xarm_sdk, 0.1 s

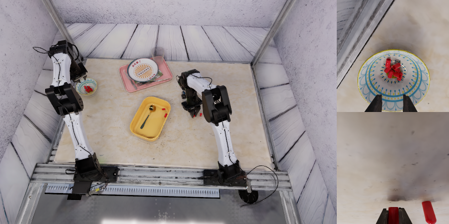R 334 -169 23, -36 -18 -91, 43 -91 1, 10. L 494 464 109, 16 5 -99, 60 -80 6, 22. Camera -165 -37 951, 48 1 -87, 3 -100 1
right.set_servo_cartesian([333.8, -168.7, 23.4, 179.4, 23.8, 24.9])
right.set_gripper_position(102)
left.set_servo_cartesian([493.6, 464.0, 108.8, 176.8, -9.2, 37.5])
left.set_gripper_position(218)

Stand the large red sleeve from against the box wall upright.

right.set_servo_cartesian([338.5, -156.1, 17.4, 180.2, 22.0, 25.2])
right.set_gripper_position(43)
left.set_servo_cartesian([493.7, 464.1, 108.7, 176.7, -9.3, 37.5])
left.set_gripper_position(223)
